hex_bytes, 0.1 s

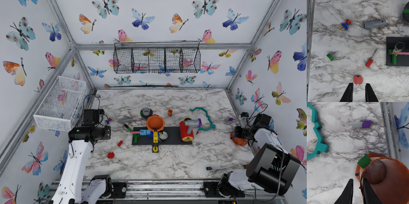R 510 793 406, 4 87 49, 99 3 -12, 19. L -260 689 353, -1 88 48, 100 0 3, 20. Camera 881, 0 77 63, 100 0 0

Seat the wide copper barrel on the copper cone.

800800800800800800CAB800800800800800800C80
